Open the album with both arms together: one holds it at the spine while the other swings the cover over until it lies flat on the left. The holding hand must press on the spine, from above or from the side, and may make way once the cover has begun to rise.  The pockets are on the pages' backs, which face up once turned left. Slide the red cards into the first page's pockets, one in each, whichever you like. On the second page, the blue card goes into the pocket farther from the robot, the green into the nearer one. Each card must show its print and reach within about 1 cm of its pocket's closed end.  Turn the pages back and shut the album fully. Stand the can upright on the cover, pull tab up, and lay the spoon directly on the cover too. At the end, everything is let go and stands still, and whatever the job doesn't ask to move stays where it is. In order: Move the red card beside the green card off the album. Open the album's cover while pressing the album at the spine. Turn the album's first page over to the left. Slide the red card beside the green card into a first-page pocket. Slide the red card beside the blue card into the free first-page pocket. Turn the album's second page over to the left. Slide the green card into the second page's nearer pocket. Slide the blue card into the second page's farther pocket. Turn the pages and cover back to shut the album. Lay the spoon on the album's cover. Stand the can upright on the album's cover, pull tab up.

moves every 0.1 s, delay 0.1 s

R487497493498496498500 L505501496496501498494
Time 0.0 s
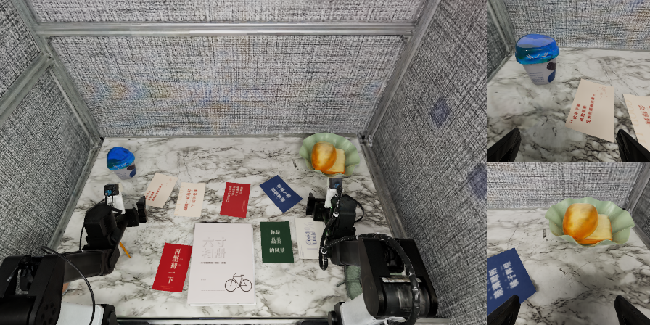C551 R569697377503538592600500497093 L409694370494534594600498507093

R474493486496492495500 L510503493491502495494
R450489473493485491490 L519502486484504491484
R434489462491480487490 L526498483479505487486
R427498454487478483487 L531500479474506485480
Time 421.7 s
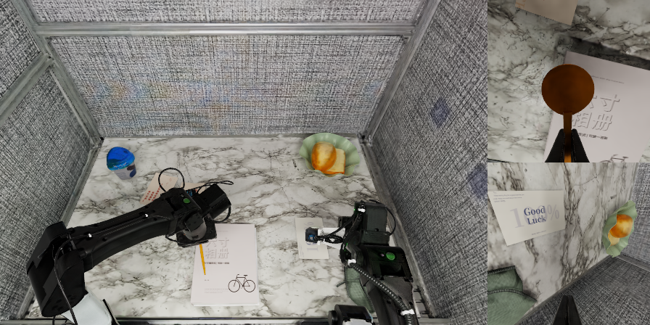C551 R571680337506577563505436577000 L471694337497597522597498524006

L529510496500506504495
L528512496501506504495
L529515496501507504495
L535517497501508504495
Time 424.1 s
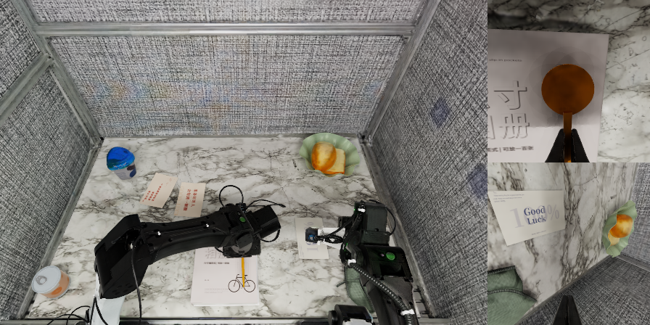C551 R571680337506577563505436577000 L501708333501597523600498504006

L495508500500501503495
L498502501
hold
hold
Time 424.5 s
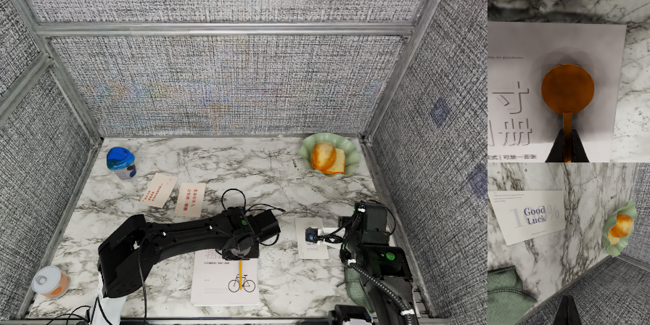C551 R571680337506577563505436577000 L500711333498597523600501504006

L500499500500500500514
L500499500500500500507
hold
hold
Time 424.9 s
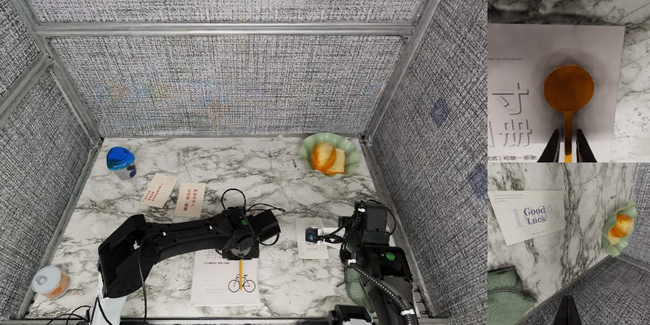C551 R571680337506577563505436577000 L500711333498597523600501503014

hold
hold
hold
L500499500500500500512
L500499500500500500512
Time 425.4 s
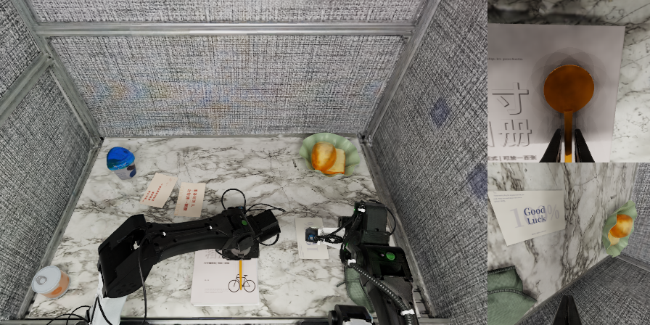C551 R571680337506577563505436577000 L500711333498597523600501503015

L499500500500500500507
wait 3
L500496500
L500492500
L500479500
L501466501
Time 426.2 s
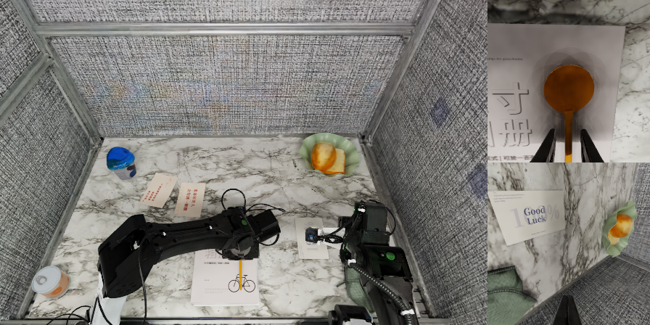C551 R571680337506577563505436577000 L499710333497597523600502503024

L503449502501500498516
L502439501501500498516
L499452499501500499509
L495467497
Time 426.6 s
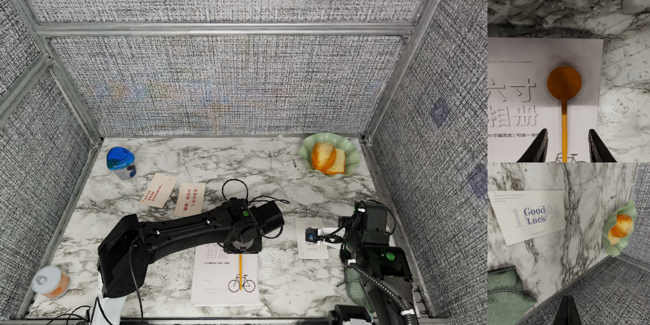C551 R571680337506577563505436577000 L501699334498597524600501503039

L493484496
L495490497
L498490499
L500490500
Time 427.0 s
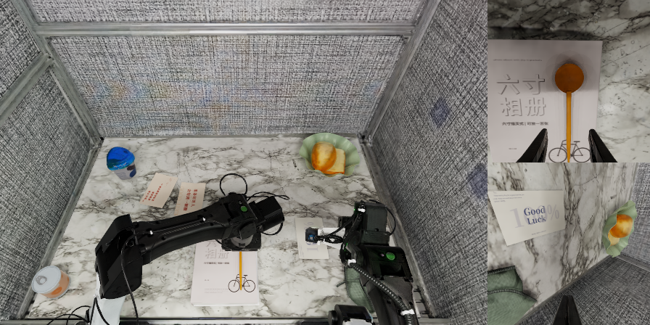C551 R571680337506577563505436577000 L500696333496597523600503503040

L501490501
L502490501
L502492501
L502495501
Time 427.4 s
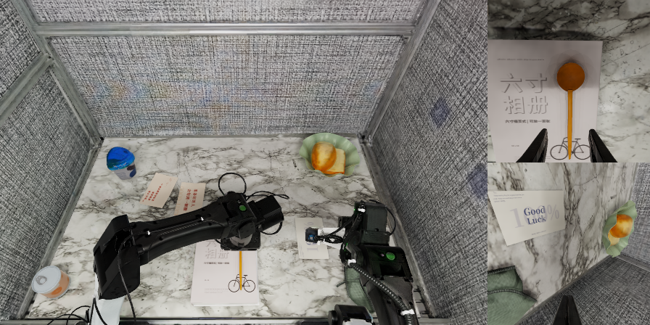C551 R571680337506577563505436577000 L500694333497597523600502503040

hold
hold
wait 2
L487497498499504501500
L474492496497507501500
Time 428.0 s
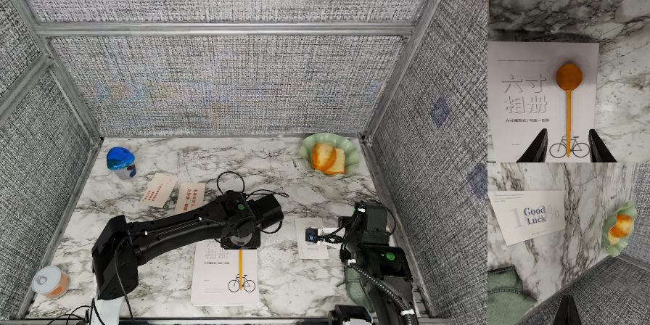C551 R571680337506577563505436577000 L500693333498597524600501503040

L447488491495514503508
L427487488492519504508
L415491486490523506510
L414495484489526506506
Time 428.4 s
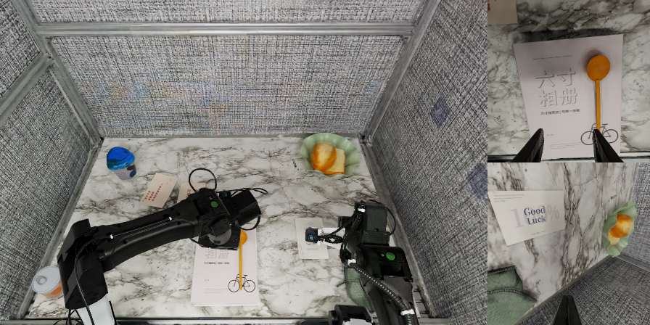C551 R571680337506577563505436577000 L483687331498598522600503492048

L415502481488529507509
L416505480487530508506
L416507479486531508509
L417507478486532507506
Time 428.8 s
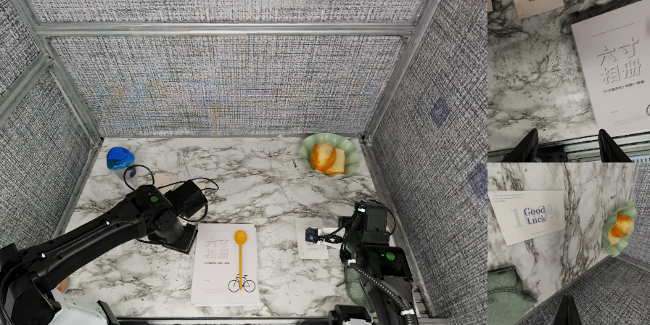C551 R571680337506577563505436577000 L454683328496599515595508471059

L416509476485533507509
L417509475485535507506
L418510476484536506509
L419511476484537505506
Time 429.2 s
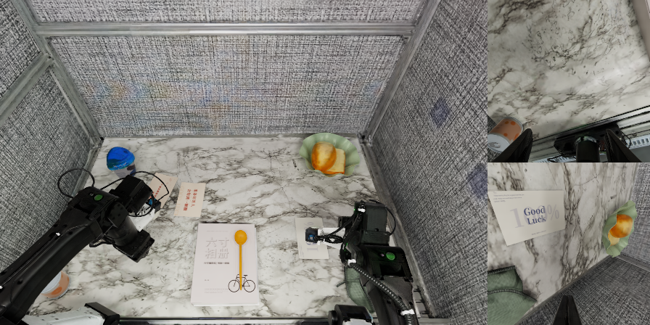C551 R571680337506577563505436577000 L425683323491599508586511450071

L420513477484538505509
L421514478485539505506
L421515480486540504509
L420517484486541503506
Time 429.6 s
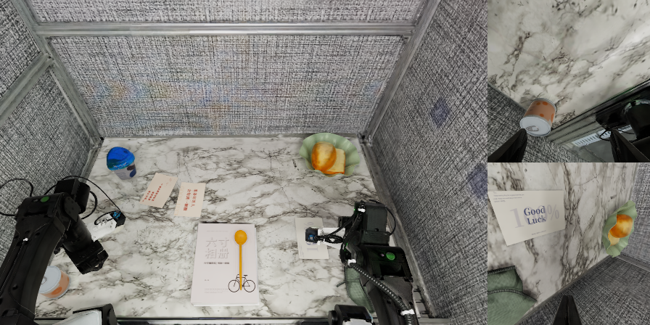C551 R571680337506577563505436577000 L397684316486599498572509431082

L429520490488538502507
L438522495489535501500
L454520499493529500500
L465518501495523500500
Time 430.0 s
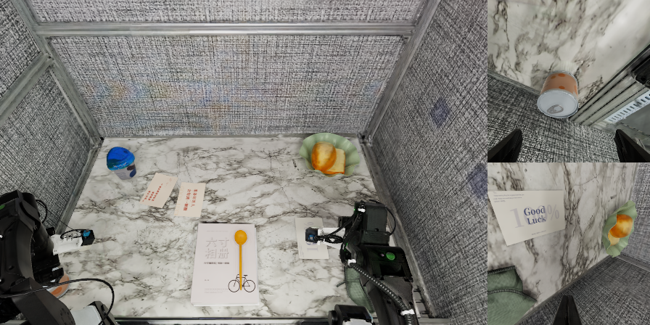C551 R571680337506577563505436577000 L374688311480598491551502414090

L481514503498516499500
L491512503499510498500
L499511502499506497500
L501512500499503496500
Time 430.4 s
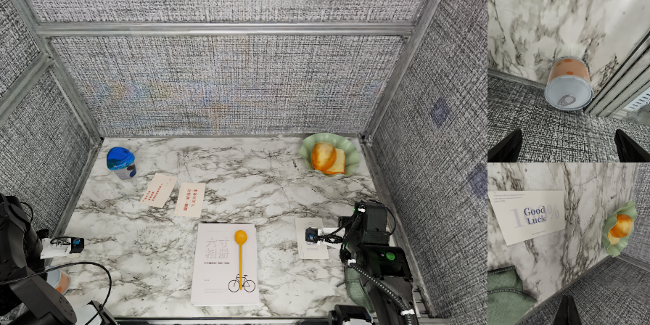C551 R571680337506577563505436577000 L367689311476597492537501407090

L502512499499501495500
L503512499499500495500
L504511499499500495500
L504508500499500497500
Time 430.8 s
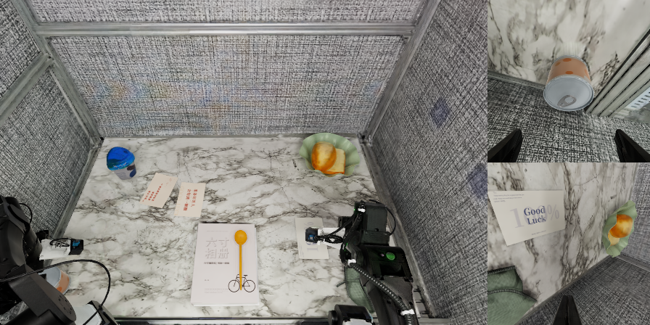C551 R571680337506577563505436577000 L367690310477597491535500406090

L503504501
L502501501
hold
hold
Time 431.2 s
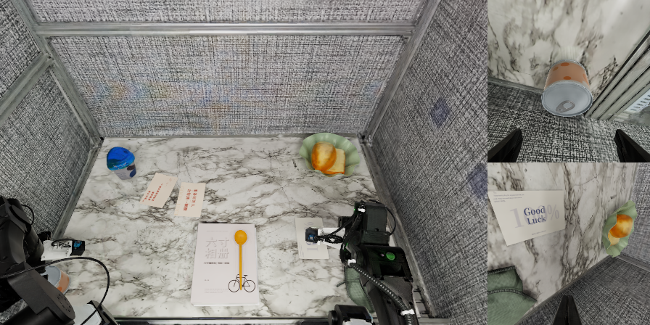C551 R571680337506577563505436577000 L367692310479597491535499406090

hold
L498512502
L495523503
L493533501
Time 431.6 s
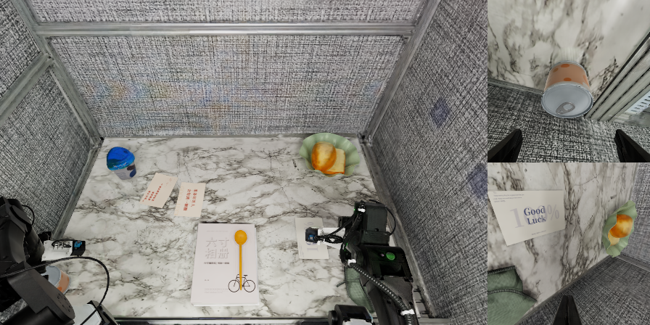C551 R571680337506577563505436577000 L367693311480597490535498406090

L490533501
L489523502503500502500
L488518504503501503500
L489515505503501503500
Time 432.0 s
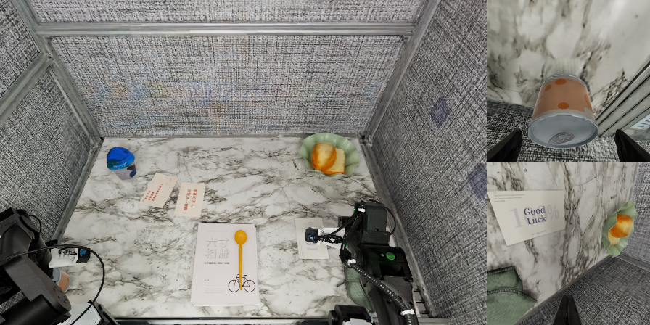C551 R571680337506577563505436577000 L366704310481598489536497407090

L491515503
L493513501
L493510501
L494508501
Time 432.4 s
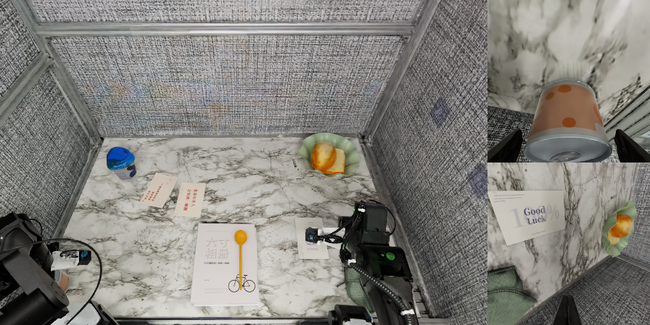C551 R571680337506577563505436577000 L365709310480598490536498407090

L495508501
L496508500
L496507500
L496506499
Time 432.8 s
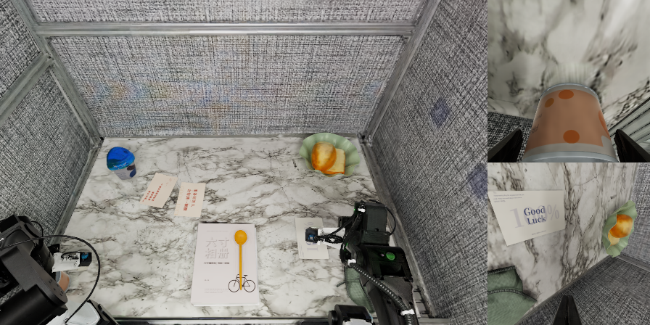C551 R571680337506577563505436577000 L364711310480598491536499407090

L497504500
L498502499
L498501499
hold
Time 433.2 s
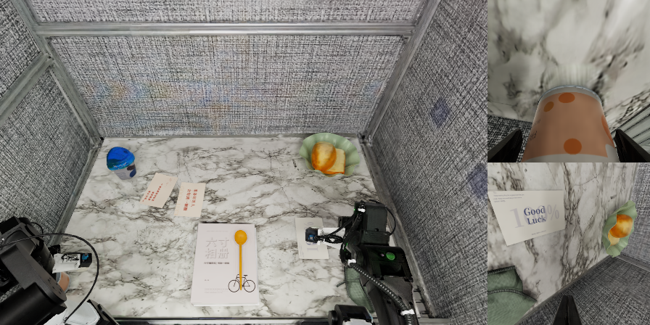C551 R571680337506577563505436577000 L363712310480597491536499407090

hold
hold
hold
L500501499500501500460
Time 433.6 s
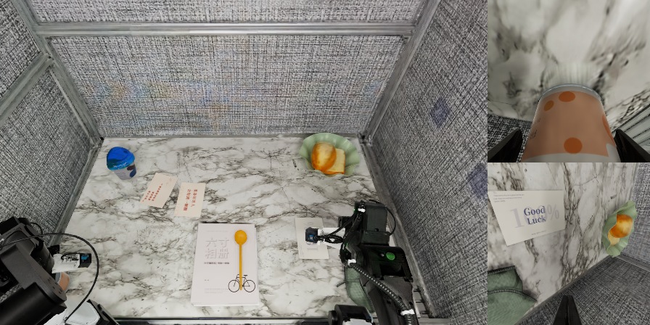C551 R571680337506577563505436577000 L363712310479597491536499407090

L500501500500500500460
L500500500500500500460
L500500500500500500460
L500500500500500500460
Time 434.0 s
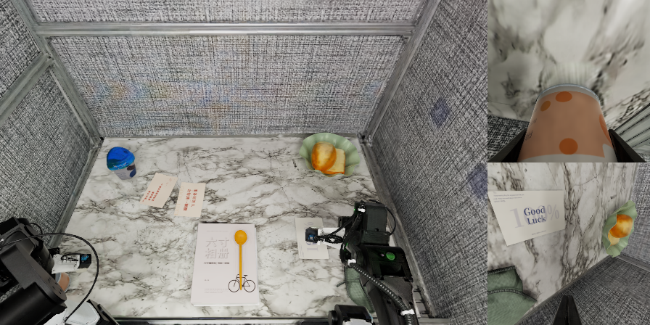C551 R571680337506577563505436577000 L363712310479597491535499406074

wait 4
L501494500
L502488500
L507473501
L511458501
L508460502
L503468504502499503490
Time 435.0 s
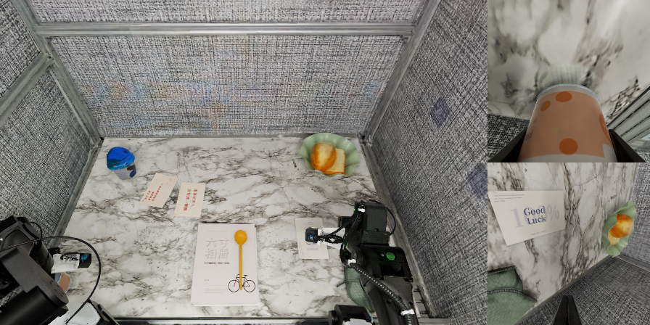C551 R571680337506577563505436577000 L365708309482598490535497406074

L501482502
L501488501
L498488504
L497487505502500503490
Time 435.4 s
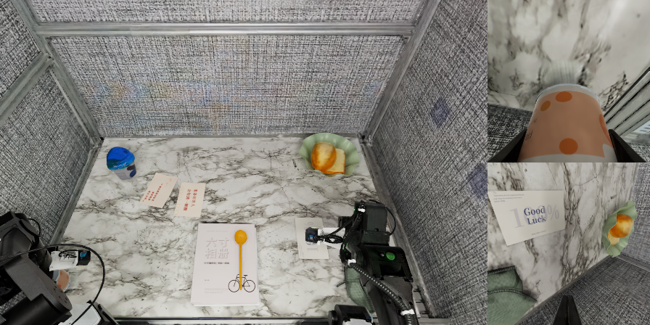C551 R571680337506577563505436577000 L367705309483598490535497407074

L496488505502500503490
L496491504502500503490
L497495502
L499498500
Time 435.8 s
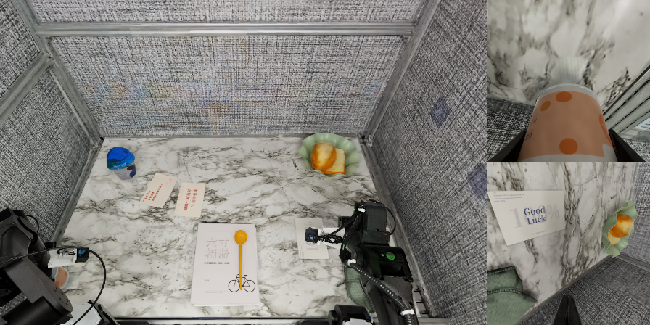C551 R571680337506577563505436577000 L366703310481598492536499407074

hold
hold
L507494507
L516489514
L526484520
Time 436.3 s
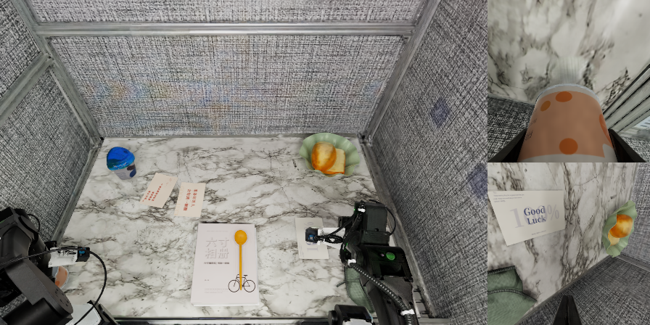C551 R571680337506577563505436577000 L367702311480598492535499406074

L531482521
L534483518499497500490
L527488511498496500490
L529490508498495500490
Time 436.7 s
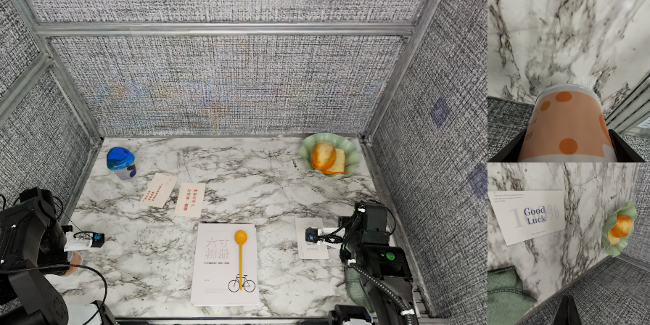C551 R571680337506577563505436577000 L377696321478597494530501405074

L531491508498495500490
L536489511498496500490
L529491510498496499490
L529493508497495499490
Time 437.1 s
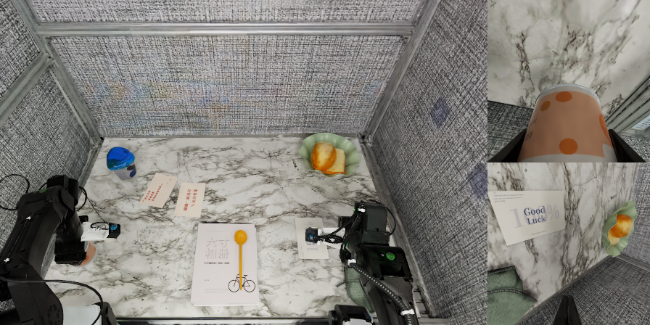C551 R571680337506577563505436577000 L388691326478597496529502404074

L532497506496495499490
L539498508496496499490
L532499505496496499490
L531500504496495500490
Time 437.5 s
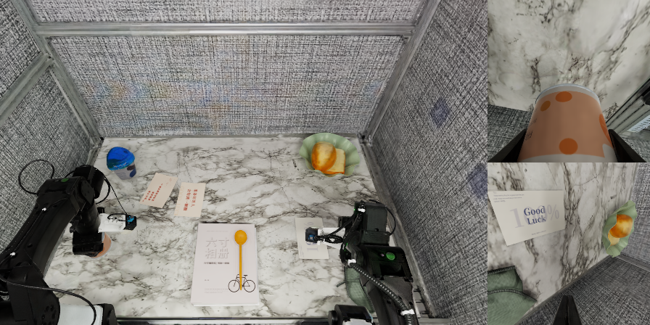C551 R571680337506577563505436577000 L399688330477597496528503404074

L535501503496495500490
L541501504496496500490
L533502502497496499490
L532503500496495499490
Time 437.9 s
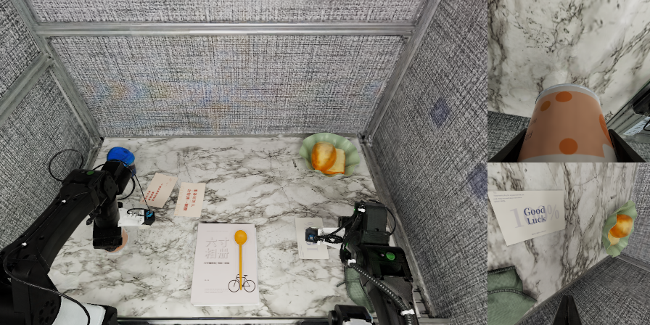C551 R571680337506577563505436577000 L411687334477597497527503404074

L535503498496495500490
L542503499495496500490
L535504499496496500490
L533505496496495500490
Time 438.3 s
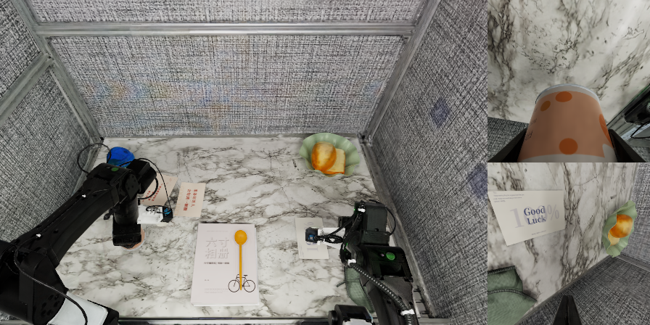C551 R571680337506577563505436577000 L423686335477597497527503404074

L534505494495496501490
L540505493495497501490
L534505494495497501490
L533506492496496501490
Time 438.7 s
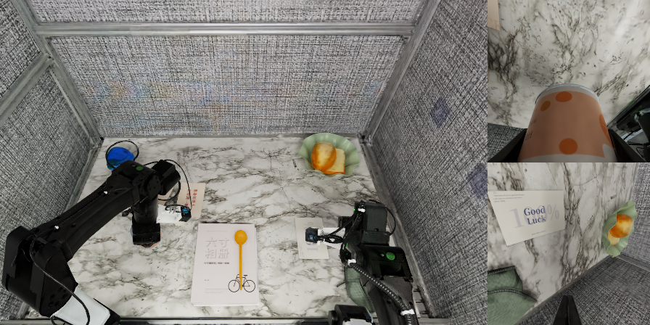C551 R571680337506577563505436577000 L435686336477597497526504404074

L533506489495496502490
L538506488495496502490
L532507489495497502490
L531507488495496502490
